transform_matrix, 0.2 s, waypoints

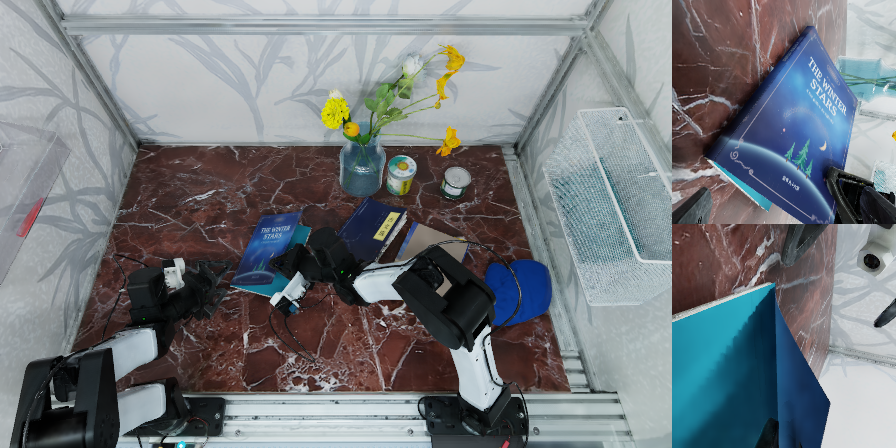R 317 118 74, 29 85 -43, 12 41 90, 9. L 280 234 70, 68 -57 -46, 36 -29 89, 88. Camera -92 -20 921, 52 0 -85, 0 -100 0
right matrix: -0.948 0.124 0.292 0.317 0.317 0.411 0.855 0.118 -0.014 0.903 -0.429 0.074; gripper: 0.009
left matrix: 0.637 0.360 0.682 0.280 0.771 -0.289 -0.568 0.234 -0.008 0.887 -0.462 0.070; gripper: 0.088

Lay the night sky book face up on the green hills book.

right matrix: -0.945 0.168 0.281 0.317 0.323 0.348 0.880 0.118 0.050 0.922 -0.384 0.066; gripper: 0.000
left matrix: 0.639 0.360 0.680 0.280 0.770 -0.290 -0.569 0.234 -0.008 0.887 -0.462 0.070; gripper: 0.089
